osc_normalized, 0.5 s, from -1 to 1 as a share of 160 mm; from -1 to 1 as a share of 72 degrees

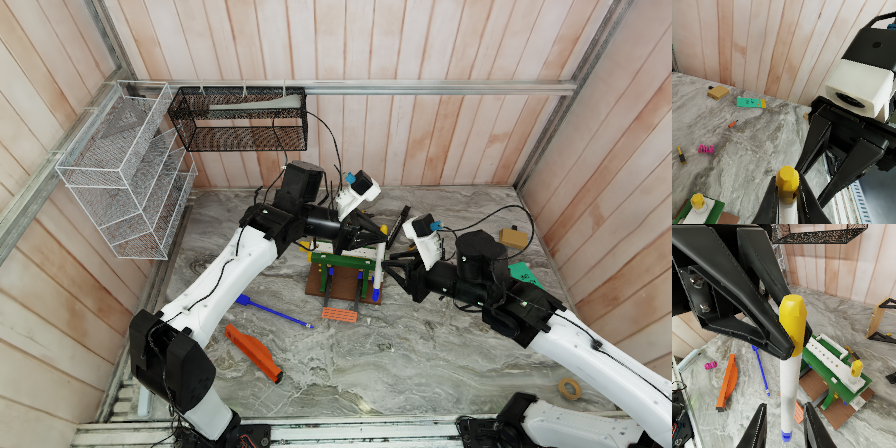R 260 -48 294, 56 74 -37, 71 -66 -25, 26. L 295 -25 336, -4 -95 -30, -95 -5 30, 13. Camera -123 71 887, 63 -2 -78, -2 -100 0

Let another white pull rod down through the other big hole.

[-0.052, -0.069, 0.037, -0.003, -0.001, -0.004, 0.42, 0.000, 0.000, 0.000, 0.000, 0.000, 0.000, 1.00]
